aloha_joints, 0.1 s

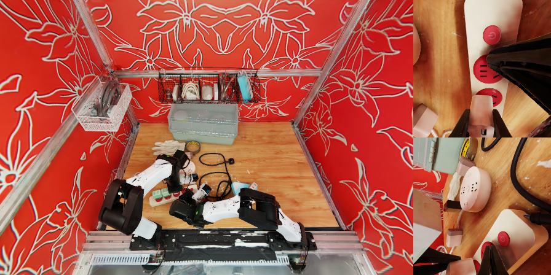R joints 81 129 81 -4 53 111, 217 165 43, 84 22 -49, -32 -53 -79, 0. L joints -21 85 53 -59 -3 53, 219 227 63, -1 6 -100, -96 -28 0, 25. Camera -128 63 883, 64 1 -77, 0 -100 -1
[-0.373, 1.491, 0.924, -1.029, -0.058, 0.917, 0.28, 1.410, 2.256, 1.409, -0.077, 0.922, 1.933, 0.00]

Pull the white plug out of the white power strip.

[-0.371, 1.478, 0.988, -1.084, -0.049, 0.928, 0.13, 1.410, 2.284, 1.394, -0.119, 0.874, 1.934, 0.00]
